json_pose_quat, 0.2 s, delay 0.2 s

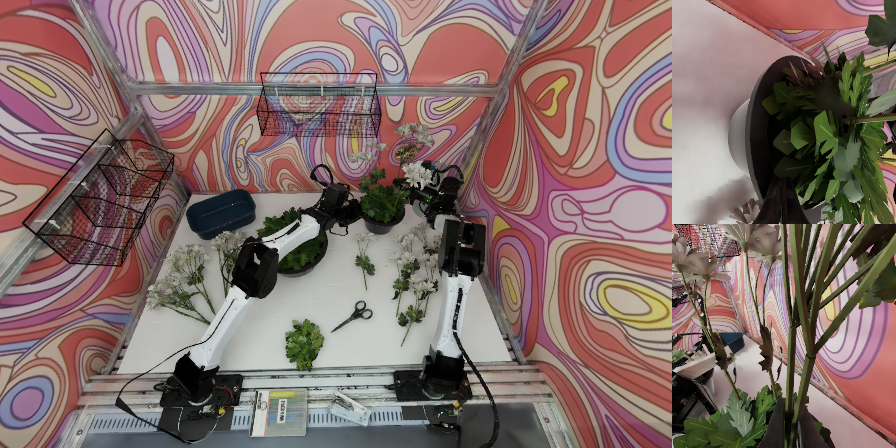R 605 -278 187, 55 83 4, 82 -53 -21, 4. L 541 -154 101, 52 -69 -50, -12 -64 76, 3. Camera -145 -34 857, 64 -2 -77, -2 -100 1
{"right": {"position": [0.605, -0.278, 0.187], "rotation": [0.408, -0.641, -0.260, -0.596], "gripper": 0.004}, "left": {"position": [0.541, -0.154, 0.101], "rotation": [0.419, 0.864, 0.062, 0.271], "gripper": 0.003}}

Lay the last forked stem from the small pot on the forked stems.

{"right": {"position": [0.603, -0.277, 0.211], "rotation": [0.403, -0.631, -0.271, -0.605], "gripper": 0.002}, "left": {"position": [0.536, -0.150, 0.077], "rotation": [0.402, 0.878, 0.066, 0.253], "gripper": 0.002}}
